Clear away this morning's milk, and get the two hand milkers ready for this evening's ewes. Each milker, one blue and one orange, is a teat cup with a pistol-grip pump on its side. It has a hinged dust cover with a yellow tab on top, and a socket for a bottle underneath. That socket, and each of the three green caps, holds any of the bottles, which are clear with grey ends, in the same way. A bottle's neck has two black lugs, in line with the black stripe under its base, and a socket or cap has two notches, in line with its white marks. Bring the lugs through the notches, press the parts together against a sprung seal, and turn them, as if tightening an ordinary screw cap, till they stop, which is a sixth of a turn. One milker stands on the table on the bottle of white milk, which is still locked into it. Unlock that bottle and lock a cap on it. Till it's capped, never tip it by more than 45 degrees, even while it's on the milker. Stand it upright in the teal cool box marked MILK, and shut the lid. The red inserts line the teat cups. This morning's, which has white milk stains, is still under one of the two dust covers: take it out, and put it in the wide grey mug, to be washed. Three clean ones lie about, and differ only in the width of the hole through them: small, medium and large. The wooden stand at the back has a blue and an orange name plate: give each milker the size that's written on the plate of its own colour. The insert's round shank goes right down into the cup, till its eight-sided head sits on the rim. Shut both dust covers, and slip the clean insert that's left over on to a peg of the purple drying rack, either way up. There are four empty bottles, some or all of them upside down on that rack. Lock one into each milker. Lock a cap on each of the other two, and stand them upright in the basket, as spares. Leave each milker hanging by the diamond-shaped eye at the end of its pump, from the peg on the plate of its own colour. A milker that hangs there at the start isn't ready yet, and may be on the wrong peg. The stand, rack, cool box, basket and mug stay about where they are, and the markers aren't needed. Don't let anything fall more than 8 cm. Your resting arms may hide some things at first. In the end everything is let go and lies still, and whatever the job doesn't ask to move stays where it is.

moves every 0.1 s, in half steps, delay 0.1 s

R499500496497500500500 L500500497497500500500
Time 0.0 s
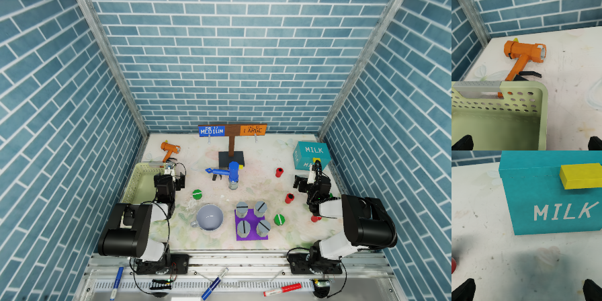C550 R606702380512542590599505484095 L434690380483536592598515512095

R499500493493500501500 L499500493493500501500
R499488487490498501500 L500490489489500500500
R499472484487498501500 L500474489487502499500
R499442487487496501500 L503448489484504499500
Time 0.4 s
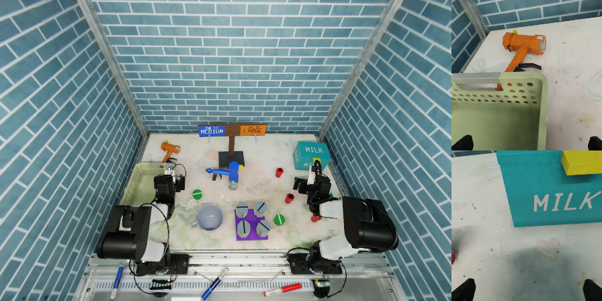C550 R606703378512547588599505484095 L434692378483541590598516511095

R494422492484494501500 L506434489482508496500
R494404486482490501500 L510422479473510493500
R496398476476490501500 L510422467466510492500
R489400463469488500500 L516426453458512492500
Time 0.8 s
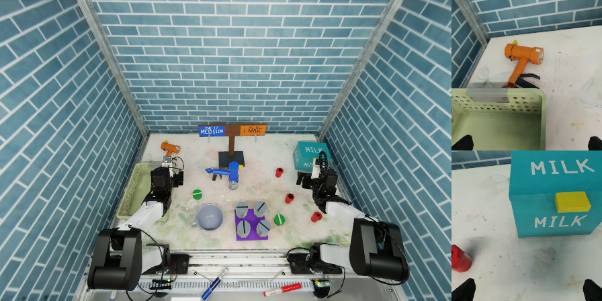C550 R606688378510549587599505486095 L435678378486545588599515508095

R479404453465486501500 L521430442452512489500
R467416442458484503500 L531444432448514487500
R459424434453482501500 L541450425445514487500
R446436424449480503500 L549460419443516486500
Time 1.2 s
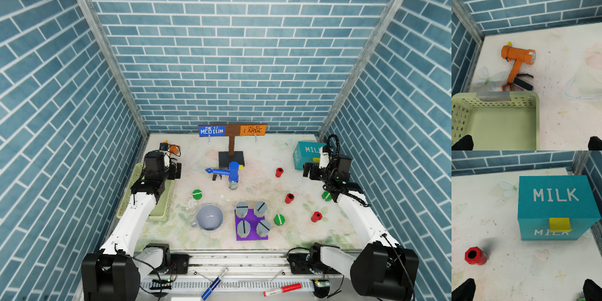C550 R605669375507558581599503489095 L438662374493558581599511500095

R434442417446478503500 L554464418441516486500
R431452417446478503500 L554470421442516484500
R435456421446480500500 L551470424445514487500
R446462429453484499500 L544470431452512489500
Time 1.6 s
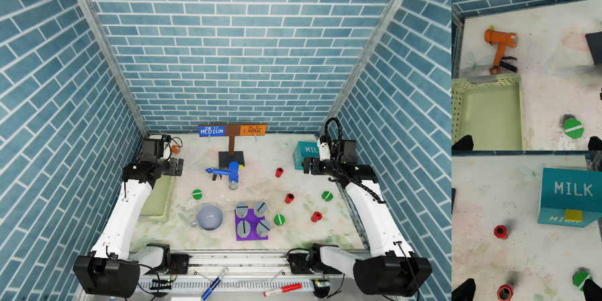C550 R594655367498571570600503500095 L445651367503575567599505491095

R458464438462486499500 L540470441460510492500
R472476452473492499500 L528480455470508493500
R482480465479494499500 L520486466479506493500
R490490476487498499500 L511494475484502496500
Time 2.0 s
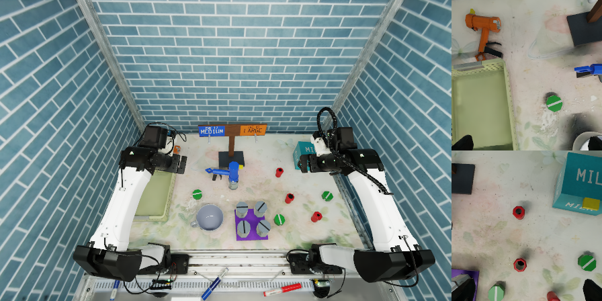C550 R587648361492581559600503509095 L451645362509583555599500484095

R497494483490500499500 L507496482490500496500
R500498486494502500500 L506498486494500497500
R500496489 L506498489
R500494494 L506496492
